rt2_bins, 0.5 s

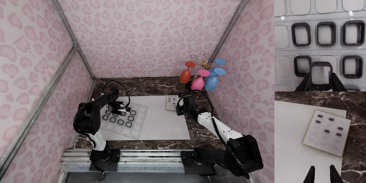R 315 -221 108, 57 12 -81, 21 -98 0, 27. L 300 216 54, -4 -32 -95, -96 29 -6, 37. Camera -117 36 887, 60 6 -79, 4 -100 -5

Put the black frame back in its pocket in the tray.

0 128 128 128 128 128 128 175 128 128 128 128 128 128 255
